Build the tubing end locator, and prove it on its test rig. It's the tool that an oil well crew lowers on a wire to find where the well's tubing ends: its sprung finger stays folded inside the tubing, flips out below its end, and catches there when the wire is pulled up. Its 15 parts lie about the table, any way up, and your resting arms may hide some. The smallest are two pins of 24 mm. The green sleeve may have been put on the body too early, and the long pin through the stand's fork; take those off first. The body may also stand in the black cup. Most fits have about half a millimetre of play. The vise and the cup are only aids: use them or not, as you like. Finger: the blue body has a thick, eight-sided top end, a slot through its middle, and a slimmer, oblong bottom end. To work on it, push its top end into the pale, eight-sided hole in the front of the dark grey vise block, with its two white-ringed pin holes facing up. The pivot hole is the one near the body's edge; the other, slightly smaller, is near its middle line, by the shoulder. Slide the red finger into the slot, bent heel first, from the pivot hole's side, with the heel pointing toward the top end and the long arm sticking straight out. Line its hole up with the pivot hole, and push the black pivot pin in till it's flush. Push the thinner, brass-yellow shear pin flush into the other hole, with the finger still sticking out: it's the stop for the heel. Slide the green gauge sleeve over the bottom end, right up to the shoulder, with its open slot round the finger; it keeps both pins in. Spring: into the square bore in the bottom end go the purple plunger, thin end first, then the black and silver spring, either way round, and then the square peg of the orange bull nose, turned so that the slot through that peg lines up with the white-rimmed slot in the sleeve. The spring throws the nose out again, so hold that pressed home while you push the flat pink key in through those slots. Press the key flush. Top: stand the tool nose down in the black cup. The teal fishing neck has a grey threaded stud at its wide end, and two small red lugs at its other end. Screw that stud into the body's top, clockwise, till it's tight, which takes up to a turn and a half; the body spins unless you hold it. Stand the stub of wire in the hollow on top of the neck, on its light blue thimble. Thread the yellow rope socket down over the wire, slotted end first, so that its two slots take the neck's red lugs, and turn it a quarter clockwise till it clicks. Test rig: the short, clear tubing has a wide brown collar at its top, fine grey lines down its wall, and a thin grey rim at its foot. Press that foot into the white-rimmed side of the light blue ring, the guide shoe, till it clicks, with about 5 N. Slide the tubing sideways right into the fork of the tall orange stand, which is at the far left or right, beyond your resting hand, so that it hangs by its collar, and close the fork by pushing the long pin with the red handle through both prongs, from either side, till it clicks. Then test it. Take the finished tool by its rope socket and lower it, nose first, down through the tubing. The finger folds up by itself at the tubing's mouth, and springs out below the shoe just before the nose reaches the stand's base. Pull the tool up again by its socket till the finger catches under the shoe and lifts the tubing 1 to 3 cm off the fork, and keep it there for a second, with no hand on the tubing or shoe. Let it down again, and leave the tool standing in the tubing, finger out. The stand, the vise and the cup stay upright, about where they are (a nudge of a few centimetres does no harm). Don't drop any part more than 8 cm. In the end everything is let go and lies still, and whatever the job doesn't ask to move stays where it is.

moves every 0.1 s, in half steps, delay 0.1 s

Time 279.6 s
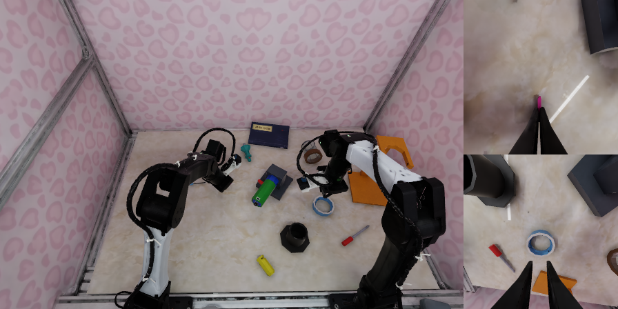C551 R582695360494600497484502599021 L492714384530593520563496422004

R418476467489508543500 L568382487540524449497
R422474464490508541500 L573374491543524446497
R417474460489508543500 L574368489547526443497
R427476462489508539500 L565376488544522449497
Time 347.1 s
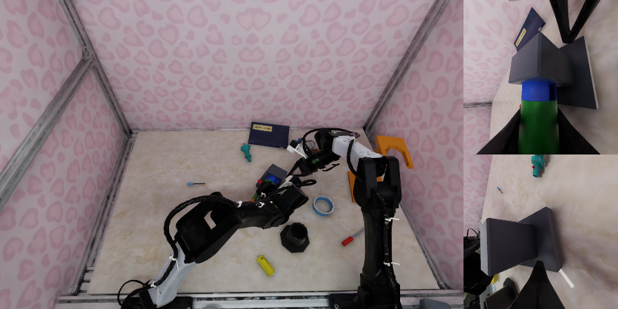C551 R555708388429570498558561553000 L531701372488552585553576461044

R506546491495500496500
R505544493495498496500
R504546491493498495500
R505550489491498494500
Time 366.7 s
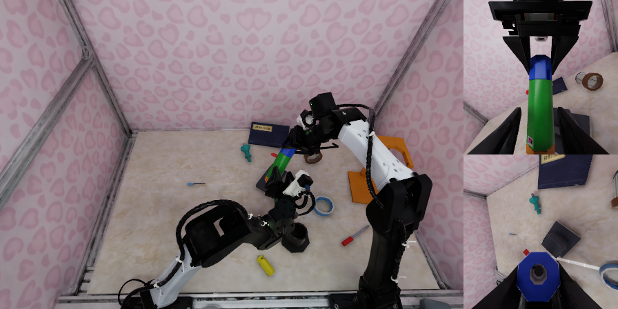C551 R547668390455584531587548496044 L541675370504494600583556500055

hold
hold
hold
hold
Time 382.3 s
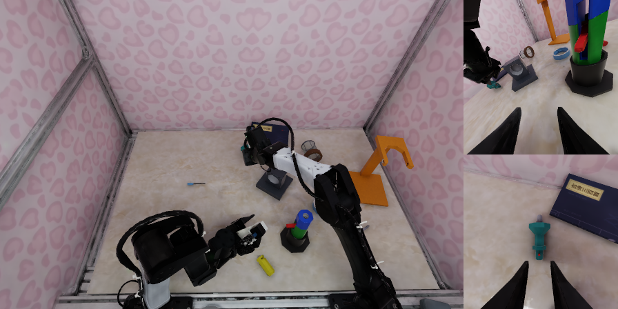C551 R519707415486575565597497524033 L518700336566529569553547430055

hold
hold
R501494503
R499494502
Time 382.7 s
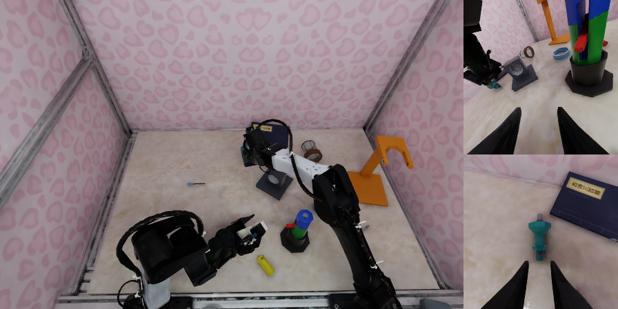C551 R519708415487574566597497523033 L518700336566529569553547430055

R500494500
R499494502
R500494500
R500496500
R500496500
R501512507
R502524512
R500536515498502499500
R503534514
R503528514
R503516514
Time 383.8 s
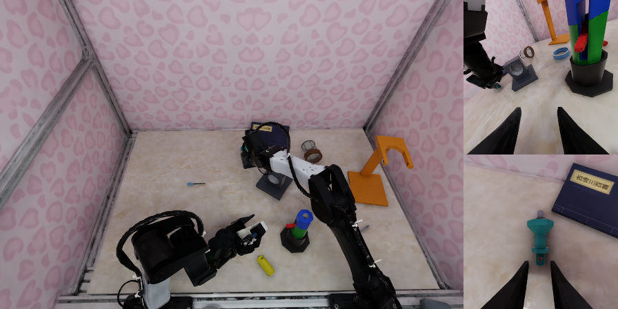C551 R518713416487575565597496523033 L518700336566529569553547430055

R501508518
R501508518
R502508516
R500508515
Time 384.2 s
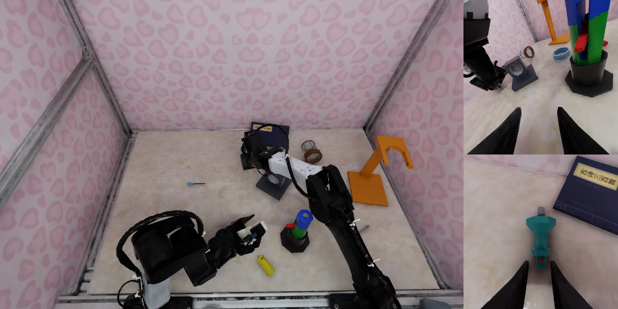C551 R518716416488576564597496523033 L518700336566529569553547430055

R500508515
R500506515
R501502513
R501500513
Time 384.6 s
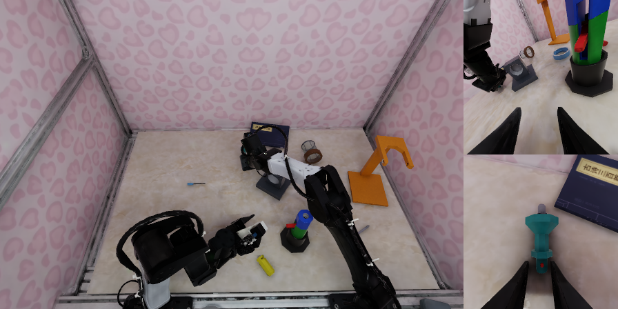C551 R517718417488576564597496523033 L518700336566529569553547430055

R501496513
R502496512
R502496512
R504496510
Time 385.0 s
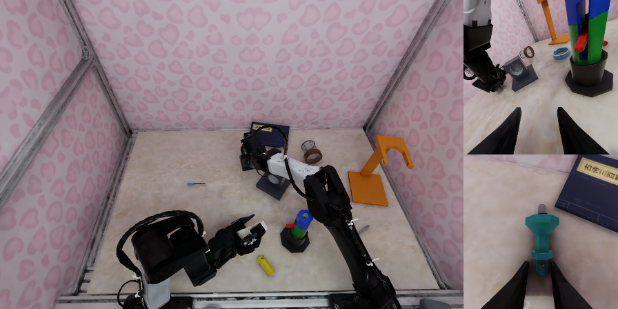C551 R517718417488575564597496523033 L518700336566529569553547430055

R503496510
R502498505
hold
hold
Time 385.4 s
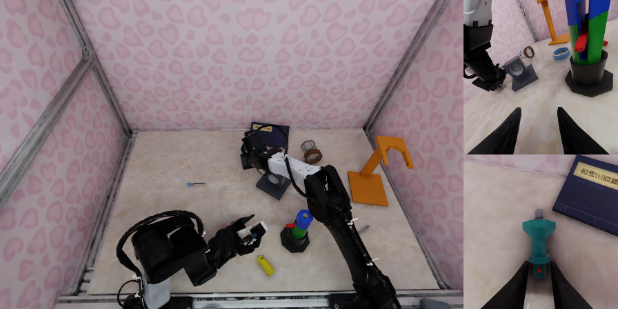C551 R518718419488575565597497522033 L518700336566529569553547430055

R498502499500498500467
R498502499500498500467
R498502499500498500485
R498502499500498500486
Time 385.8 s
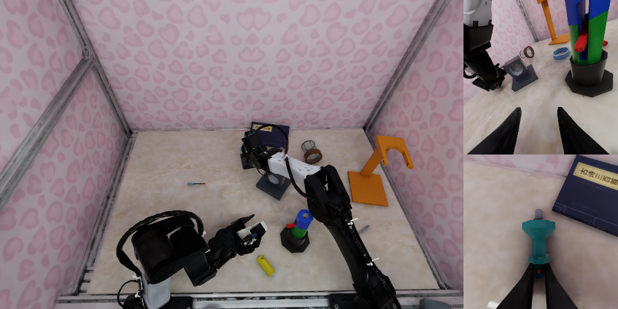C551 R518717419488575565597497522015 L518700336566529569553547430055

R498502499500498500486
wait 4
R502476496 L516484472500514504500
R504450495497502501490 L531466446499526508500
R509432482493506506490 L540450428499534513500
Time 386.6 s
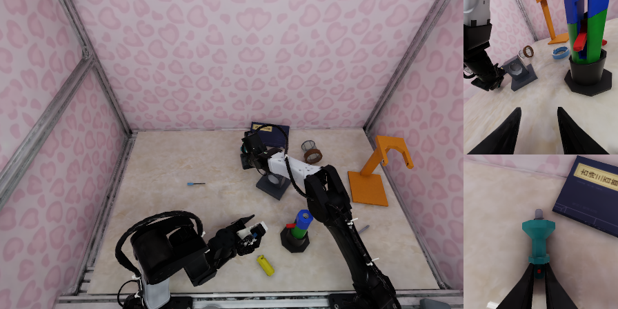C551 R518717419487575565597496523015 L518699335567530568552547429055

R513416473487512510490 L543450420498538514500
R514414471488512513490 L531480439497528518500
R520396463486516518490 L527498440495528524500
R521382459485520522490 L527498433495530524500
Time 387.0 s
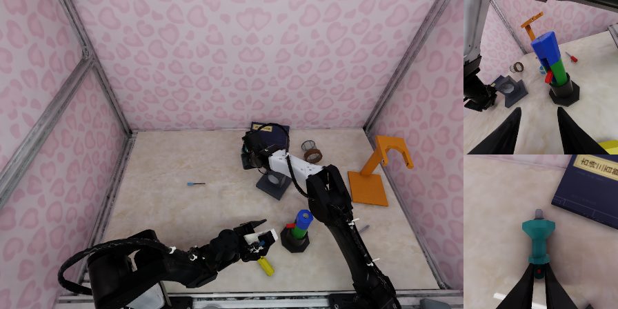C551 R519716415488579560598499521015 L525688326577529556538549422055

R520386463487520521490 L526488441497528518500
R525388450482522523490 L529472438498528514500
R527392440477526525490 L531474435498530516500
R524404441478524523490 L527476440498528514500
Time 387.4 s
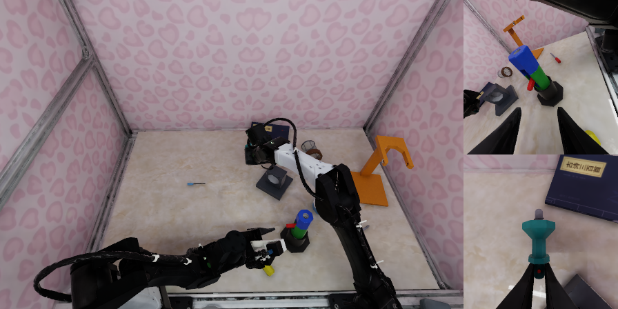C551 R520707411486582556599507514015 L529686319581535546525550417055

R527400433475526524490 L514484460500518511500
R530400426472526527490 L501500481499508508500
R527414433476522523490 L497504490500504506500
R529414428472524525490 L500496494
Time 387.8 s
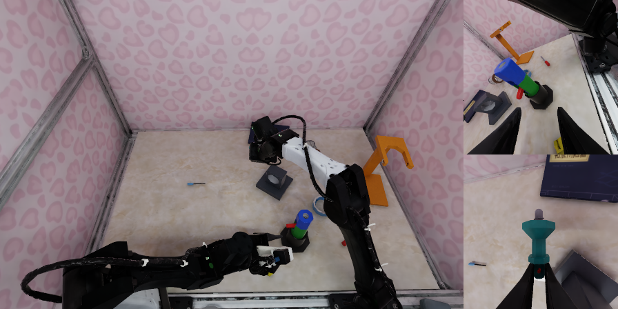C551 R523697404483586548598519501015 L532683313584540537514550415055

R532416420468526526490 L502490494
R528434425472522521490 L502488494
R530430420469524522490 L503486497
R532424411466526525490 L503486497
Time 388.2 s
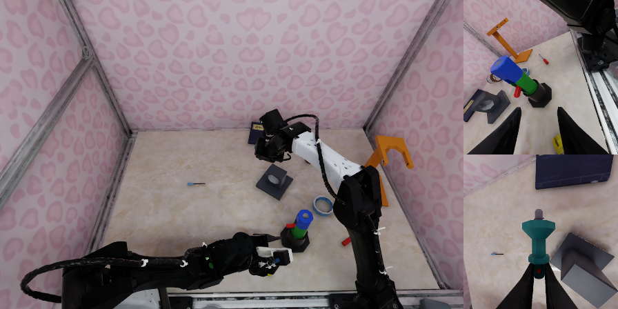C551 R526687396477589539594530486015 L532684312583542536512550414055

R526434424472522521490 L504488500
R529428419469524522490 L503494499
R532428411466526525490
R528442421470520520490
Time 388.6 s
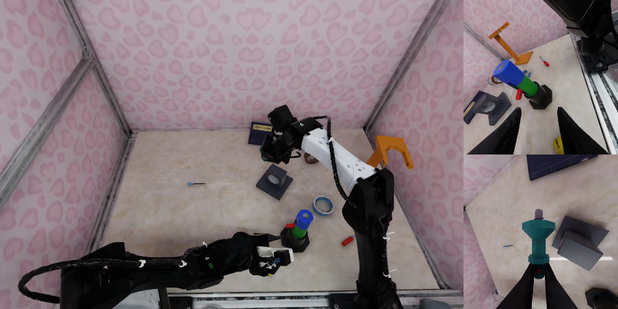C551 R528680389471591531588538472015 L532682312584541536512551415055

R530438415467522523490
R529432408465524527490
R522446418470520520490
R525440413467522523490
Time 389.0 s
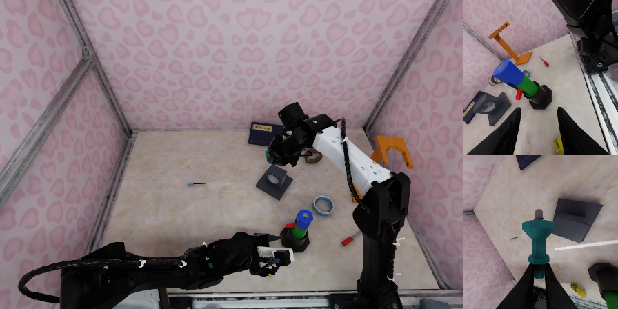C551 R532674381464591523580542458015 L532682312584541536512551415055

R526436409465524527490
R531436396458528530490
R534430391457530532490
R532428390456530534490
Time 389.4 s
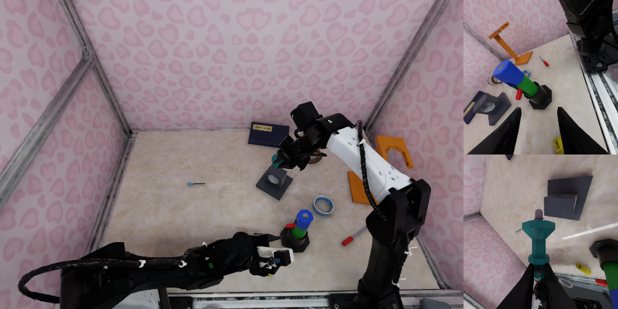C551 R535667372456588515569544443015 L532682312584541536512551415055

R529432387453530535490
R527438386452530534490
R524444387451528536490
R524446387451528536490
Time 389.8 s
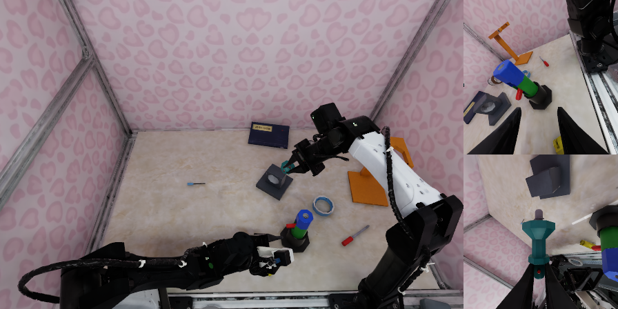C551 R540658361444583509552543426015 L532682312584541536512551415055

R522446388451528536490
R522448388451528536490
R520450387450528538490
R521456390450528538490
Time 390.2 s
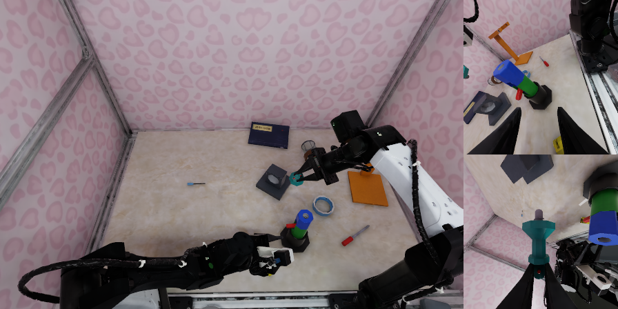C551 R545652350433574505533535412015 L532682312584541536512551415055

R518460397451524536490
R509468413459518531490
R505476424463514528490
R504486431464512524490
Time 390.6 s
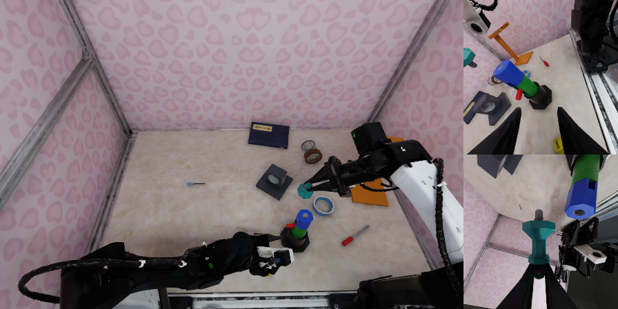C551 R549647340424565504516525404015 L532682312584541536512551415055

R505488435467512523490
R503488439470510520490
R502486442473508519490
R499486450478504517490
